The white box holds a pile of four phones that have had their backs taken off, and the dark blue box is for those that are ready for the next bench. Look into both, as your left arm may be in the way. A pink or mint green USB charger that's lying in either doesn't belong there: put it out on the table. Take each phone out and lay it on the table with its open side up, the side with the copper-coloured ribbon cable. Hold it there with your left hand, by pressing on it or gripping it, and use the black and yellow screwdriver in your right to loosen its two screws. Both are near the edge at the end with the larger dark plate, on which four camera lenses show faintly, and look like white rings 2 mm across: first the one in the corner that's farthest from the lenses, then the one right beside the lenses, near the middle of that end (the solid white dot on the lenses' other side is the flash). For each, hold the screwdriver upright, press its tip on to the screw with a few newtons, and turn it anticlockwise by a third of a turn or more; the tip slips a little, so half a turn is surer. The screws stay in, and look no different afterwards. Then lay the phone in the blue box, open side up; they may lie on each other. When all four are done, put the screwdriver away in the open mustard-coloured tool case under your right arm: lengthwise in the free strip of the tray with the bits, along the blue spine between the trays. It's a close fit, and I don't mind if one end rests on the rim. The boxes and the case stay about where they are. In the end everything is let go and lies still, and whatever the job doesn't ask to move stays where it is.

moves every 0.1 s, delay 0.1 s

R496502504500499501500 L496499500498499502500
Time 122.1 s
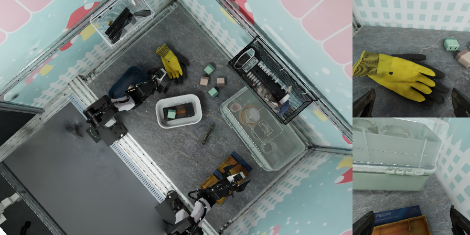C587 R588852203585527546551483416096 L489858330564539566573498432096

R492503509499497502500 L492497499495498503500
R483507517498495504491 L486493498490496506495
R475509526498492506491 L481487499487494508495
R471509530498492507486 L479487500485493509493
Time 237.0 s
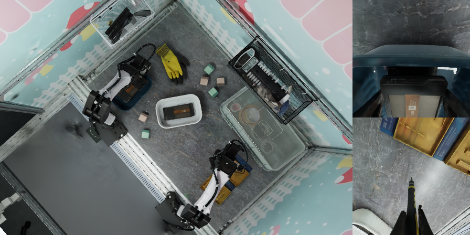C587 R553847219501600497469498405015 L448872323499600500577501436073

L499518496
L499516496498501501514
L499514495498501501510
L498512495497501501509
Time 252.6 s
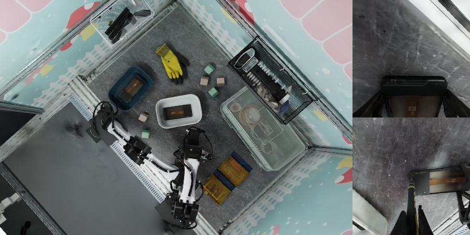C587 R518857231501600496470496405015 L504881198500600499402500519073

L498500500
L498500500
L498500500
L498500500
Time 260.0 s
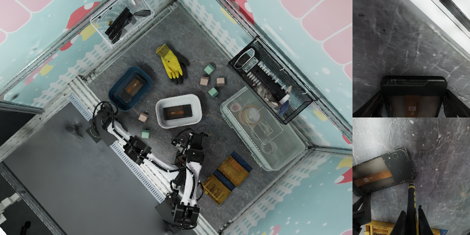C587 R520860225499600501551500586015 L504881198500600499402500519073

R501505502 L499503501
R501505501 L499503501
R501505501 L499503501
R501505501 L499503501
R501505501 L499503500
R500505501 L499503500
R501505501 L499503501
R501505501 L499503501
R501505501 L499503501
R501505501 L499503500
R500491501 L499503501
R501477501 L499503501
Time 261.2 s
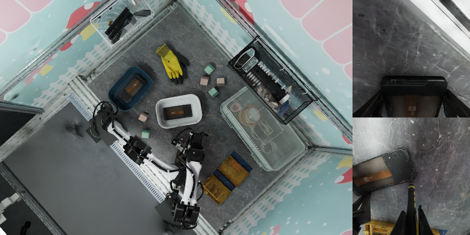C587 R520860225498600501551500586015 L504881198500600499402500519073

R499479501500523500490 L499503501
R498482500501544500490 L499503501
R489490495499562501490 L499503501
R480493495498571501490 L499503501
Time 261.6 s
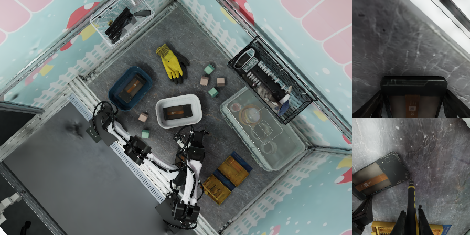C587 R520857228499600502568499573015 L504881198500600499402500519073

R472494499499575501490 L499503501
R466494502499577501490 L499503501
R469494502499579501490 L499503500
R474493502500581500490 L499503500
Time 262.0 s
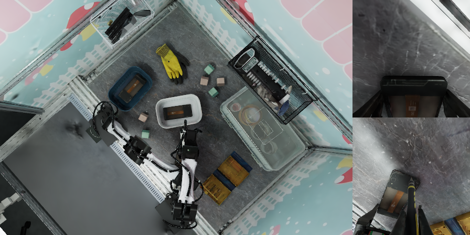C587 R512858230501600501599499515015 L504881198500600499402500519073

R483493501500582500490 L499503501
R489492499501582500490 L499503501
R494493499501582500490 L499503501
R495493498501581500490 L499503501
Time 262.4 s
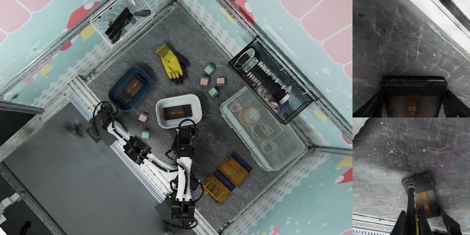C587 R508859232502600499582498443015 L504881198500600499402500519073

R495494498501580500490 L499503501
R495495498501579500490 L499503501
R495495498501558500490 L499503501
R495495497501536500490 L499503500
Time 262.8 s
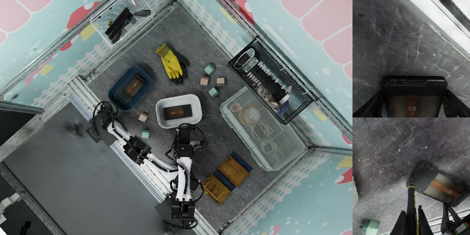C587 R509859233502600498522498403015 L504881198500600499402500519073

R496495496500519500490 L499503500
R496495495500510500490 L499503501
R496495495499506500490 L499503501
R496495495499504500490 L499503501
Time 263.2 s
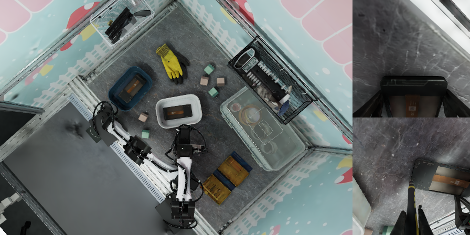C587 R509859233502600498501498400015 L504881198500600499402500519073

R496495495 L499503501
R497495495 L499503501
R499495496 L499503501
R500495497 L499503501
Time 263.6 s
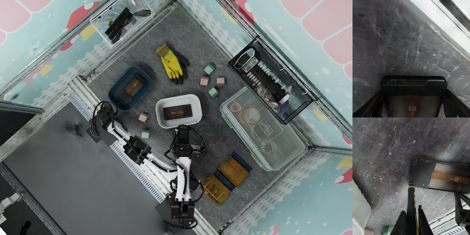C587 R508859233502600497498497400015 L504881198500600499402500519073

R500496499 L499503501
R500496500 L499503500
R500496501 L499503500
R500496501 L499503500
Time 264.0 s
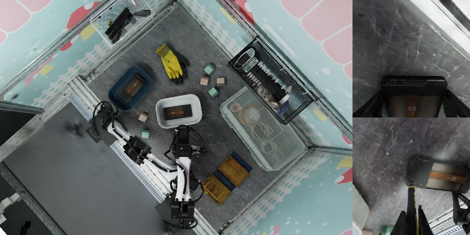C587 R508859232502600496498496400015 L504881198500600499402500519073

R500497501 L499503501
L499503501
L499503501
L499503501
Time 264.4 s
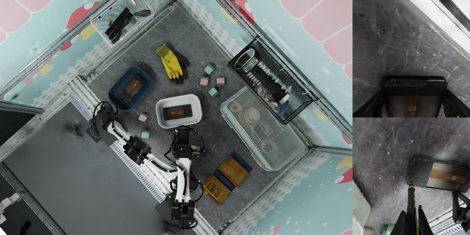C587 R508858232502600497498497400015 L504881198500600499402500519073

L499503501
R500502501 L499503501
R499503502 L499503501
R499505502 L499503500
R500506502 L499503500
R500508502 L499503501
R500510502 L499503501
R500509501 L499503501
R500508501 L499503501
R500507501 L499503501
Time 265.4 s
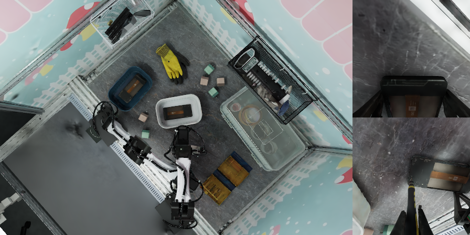C587 R508858232502600498498498400015 L504881198500600499402500519073

R500507500 L499503501
R500507500 L499503500
R500506500 L499503501
R500505500 L499503501
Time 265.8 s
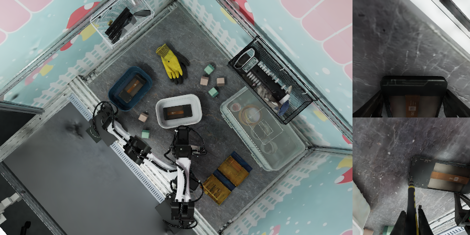C587 R508859232502600498498498400015 L504881198500600499402500519073

R500504500 L499503501
R500503500 L499503500
R500502500 L499503500
R500502500 L499503501
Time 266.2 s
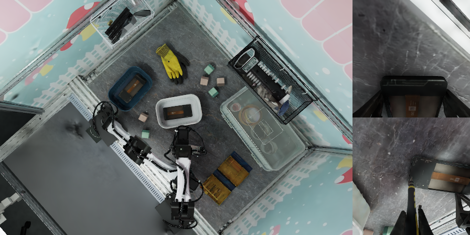C587 R508860232502600498498498400015 L504881198500600499402500519073

R500502500 L499503501
L499503501
L499503501
L499503501
L499503501
R500503500 L499503500
R500505500 L499503501
R500506500 L499503501
R500506500 L499503501
R501506499500476500490 L499503500
R501506497500452500490 L499503500
R502506496500433500490 L499503501
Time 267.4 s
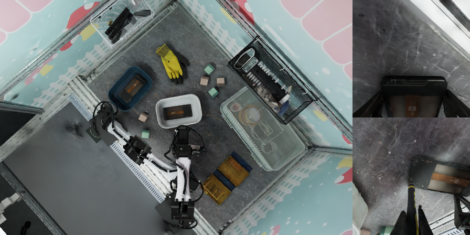C587 R507860232502600498508497400015 L504881198500600499402500519073

R503506495500423500490 L499503501
R505506495500418501490 L500503501
R506506496500416501490 L499503501
R507506497500414501490 L499503501
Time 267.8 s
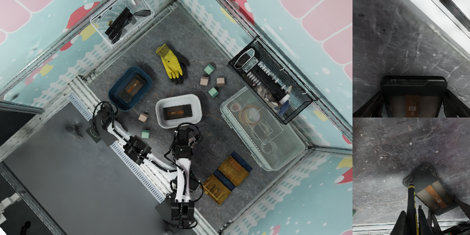C587 R507860230503600499571497430015 L504881198500600499402500519073

R507506498500414501490 L499503500
R507506499500414501490 L499503500
R507506500500414501490 L499503501
R507506502501414501490 L499503501
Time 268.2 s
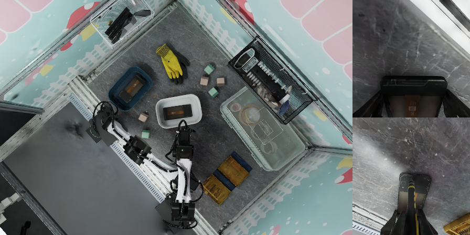C587 R508860228502600500600498504015 L504881198500600499402500519073

R507506503501413502490 L499503501
R506506505500413502490 L499503501
R505506506500413501490 L499503501
R504506506501437501490 L499503501
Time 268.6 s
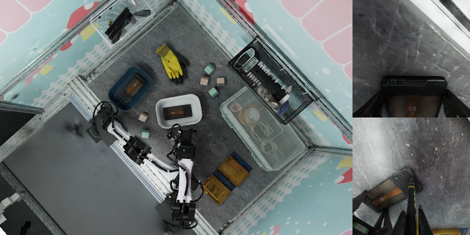C587 R510860228500600500565500576015 L504881198500600499402500519073

R503506505501461501490 L499503500
R502506504500481502490 L499503500
R501506504500491502490 L499503501
R501506503500495502490 L499503501
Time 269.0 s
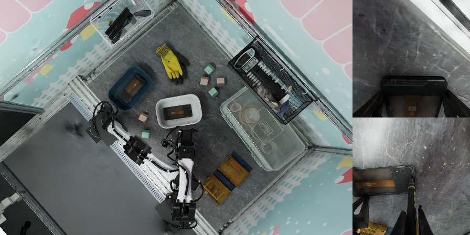C587 R511860228499600500528500596015 L504881198500600499402500519073

R501506503 L499503501
R501506503 L499503501
R500506502 L499503501
R500506502 L499503501
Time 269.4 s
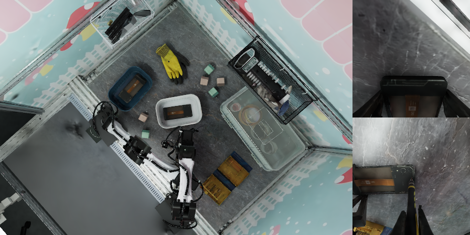C587 R512860228499600500524500597015 L504881198500600499402500519073

R500506502 L499503501
R500506502 L499503501
R500506502 L499503500
R500506502 L499503500
R500506502 L499503501
R500506502 L500503501
R500506502 L499503501
R500497502 L499503501
R500489502 L499503500
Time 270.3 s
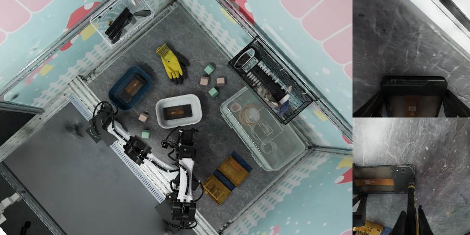C587 R512860228498600500524501597015 L504881198500600499402500519073

R500477502 L499503501
R500464502 L499503501
R505461498502504501490 L499503501
R510466490500506501490 L499503501
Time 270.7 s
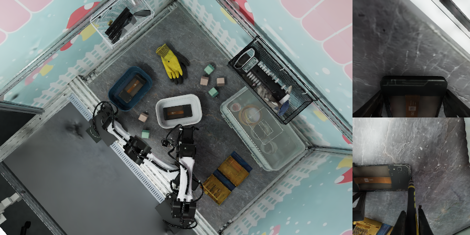C587 R512855231498600501524499597015 L504881198500600499402500519073

R521477481498510501490 L499503500
R529481479498513501490 L499503500
R536482479500516501490 L499503501
R539481479501517500490 L499503501
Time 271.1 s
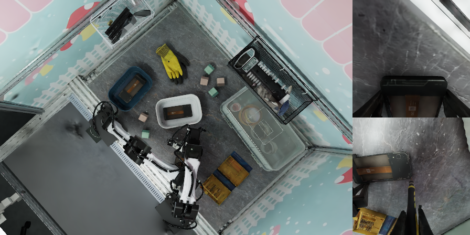C587 R520853229498600499533502594015 L504881198500600499402500519073

R536481479502516500490 L499503501
R535481479502516500490 L499497501
R535482479502516500490 L499491501
R537483478502517500490 L499485501
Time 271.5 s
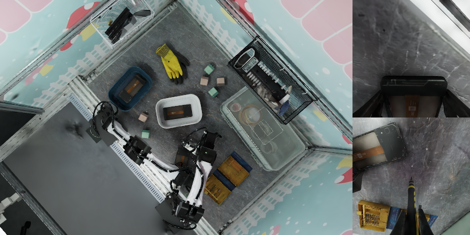C587 R533852224498600499549502587015 L504881198500600499402500519073

R537482479502517500490 L499470501
R536482481502517500490 L501455499
R523483487502512500490 L507455496497500497490
R516486490502509500490 L510449493496500495490
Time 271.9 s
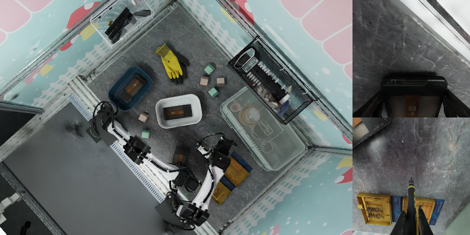C587 R547851219498600500563501578015 L501877199495600502402495519073

R511490491500508501490 L507446495497500495490
R507490492500506501490 L509448494496500494490
R504490494500524501490 L508448497496500494490
R499490495501542501490 L504450501497500496490
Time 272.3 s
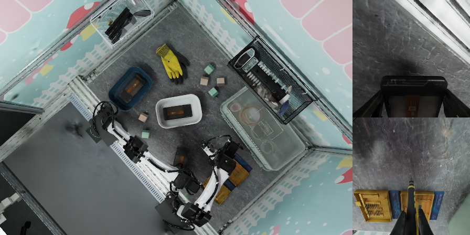C587 R552850218499600501568500573015 L502866199496600502402495519073

R497490496501557500490 L500451508497493495490
R497490497501565500490 L498456515497487495490
R497490497501569500490 L492463528498479495490
R497490497501570500490 L491458534497475493490
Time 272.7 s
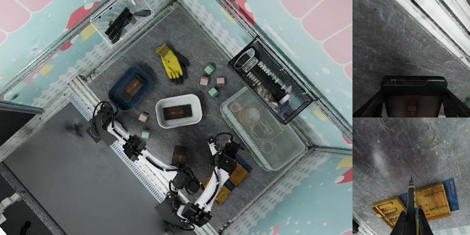C587 R552850218500600501594500534015 L499860202492600504401492514073

R497490497501553500490 L498458523495479490490
R497490497501553500490 L503458520494479487490
R497490497501556500490 L502463521495477487490
R497490497501547500490 L502469518496481489490
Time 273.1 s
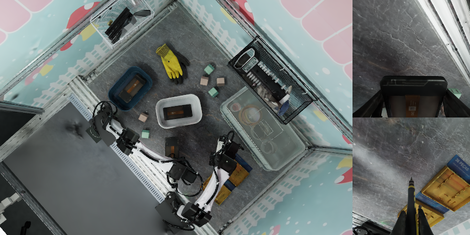C587 R551850219501600500598499481015 L494855213490599504401490493073

R497490497501549500490 L503468522496479488490
R497490497501553500490 L502467525496478488490
R497490497501546500490 L501470522496481489490
R497490497501548500490 L501469525496480488490
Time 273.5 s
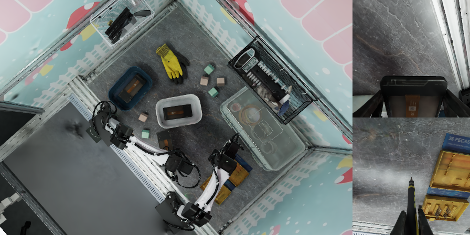C587 R552850219502600499580498440015 L489852222489599504404490473073

R497490497501551500490 L500470528497479488490
R498490497501547500490 L499473526497480489490
R498490497501553499490 L500473528497478488490
R499490497501559499490 L498474530498475488490
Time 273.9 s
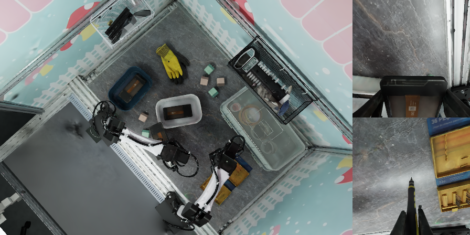C587 R552850220501600498547498412015 L485849231489599502411492455073

R499490497501566499490 L496476533499473489490
R499490497501570499490 L496476535499471489490
R499490497500553499490 L496478535499471489490
R499490497500534499490 L495479536500470489490
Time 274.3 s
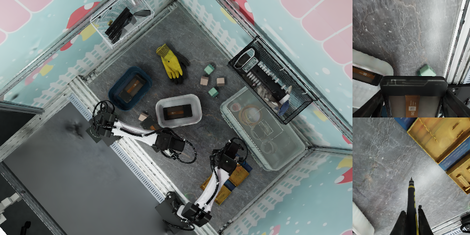C587 R552850220500600497492497400015 L480847243489599501426493433073

R499490497501519499490 L495480537500470489490
R499490497501511499490 L495481538501471489490
R499490497501507499490 L493483540501471489490
R500490497500505499490 L493484540502471490490
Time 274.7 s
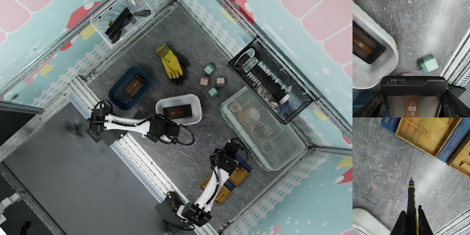C587 R552850220500600497473497404015 L475846255490600499450494414073

R500490497500504499490 L493484540503472490490
R500491497 L493485540503472491490
R500494497 L492486540503472491490
R500495497 L491486540504472492490
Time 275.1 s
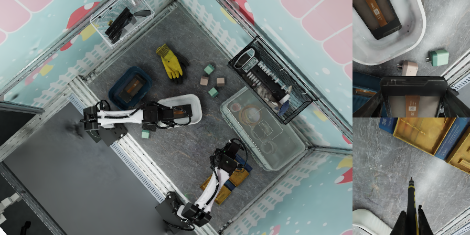C587 R552849220499600497469497405015 L470846268491600497478495403073

R501495499 L490486540504473492490
R501496499 L490487541505473493490
R502497500 L489488543505474493490
R502498500 L488488543506476493490
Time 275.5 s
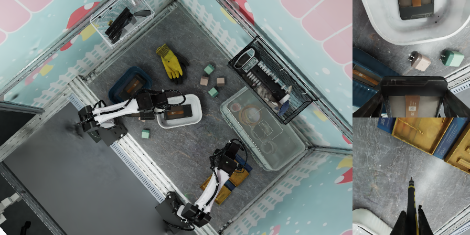C587 R552848220499600497469497405015 L465846281492600495508496400073

L492488536506482493490
L492488536507482493490
L492489540507480494490
L494489535507483494490
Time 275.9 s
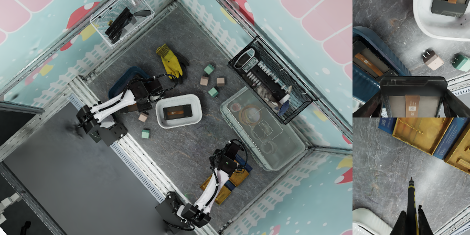C587 R552848220500600497469497405015 L459847292493600493531496405073

L494490538508482494490
L494492542508480495490
L498492537508484495490
L497492541509482495490
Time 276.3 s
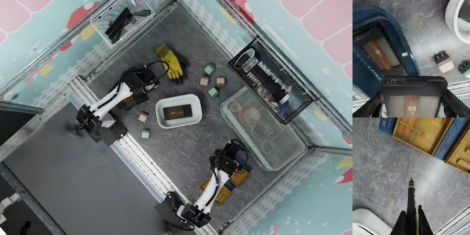C587 R552848220500600497469497405015 L453847301494599491550496414073

L497490545510481495490
L499489540510484495490
L499489543511482495490
L498490544511481496490
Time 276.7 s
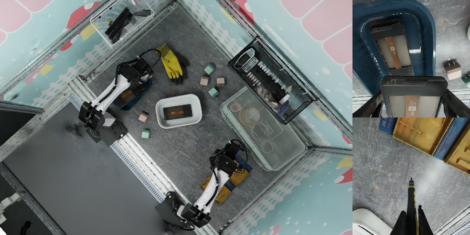C587 R552848220500600497469497405015 L449850310494599490565496424073

L498495543511482496490
L499501540511485496490
L504513530511492496490
L505522523511496497490
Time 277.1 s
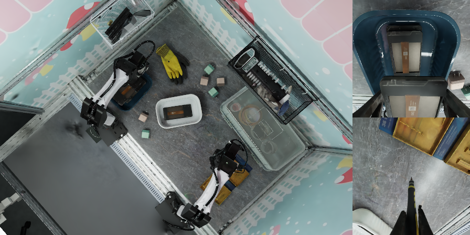C587 R552848220500600497469497405015 L447853317496599490576497436073

L505518519510498497490
L507514521511498497490
L509510524512498496490
L509511522511498496490
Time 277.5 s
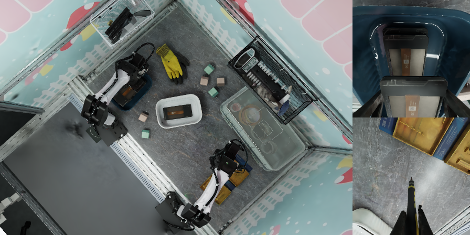C587 R552848220500600497469497405015 L446862317496599490577497437073

L508510521510499496490
L508504522510499496490
L508501522510499496490
L508500521510499497490
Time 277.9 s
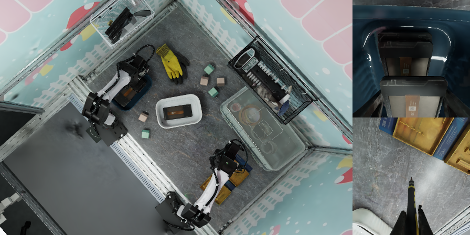C587 R552848220500600497469497405015 L446868317496599490578497437073

L507500520509499497490
L506500519509499497490
L507500519509499497490
L506498519509499498490
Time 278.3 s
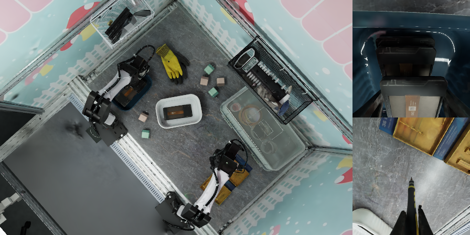C587 R553848220500600497469497405015 L446871317496600491578497437073

L507495520509499498490
L507493520509499497490
L507491519509499497490
L506491518508499498490
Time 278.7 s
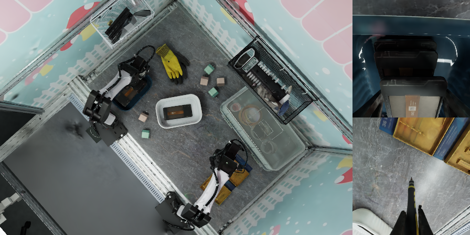C587 R553848220500600497469497405015 L446872318497600491578497437073

L506490517508499498490
L506490517508499498490
L506490516508499498490
L505490515507499498490
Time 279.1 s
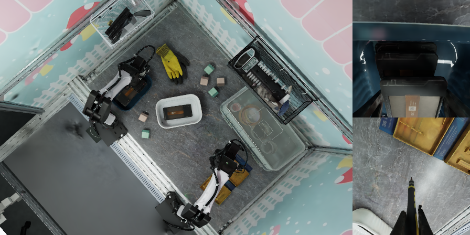C587 R553848220500600497469497405015 L447872319497600493578498437073

L504491512506500498490
L502494507504500499490
L501496503
L500497501
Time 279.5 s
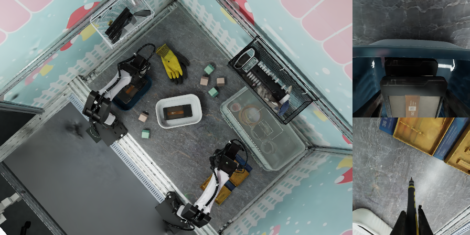C587 R553848220500600497469497405015 L448871322498600498578500438073

hold
hold
hold
hold
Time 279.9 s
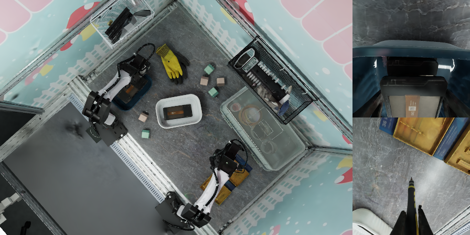C587 R553848220500600497469497405015 L448870322499600499578500438073

hold
L500505499
L500509499
L500513499
L499517498
L498518496
L497518495
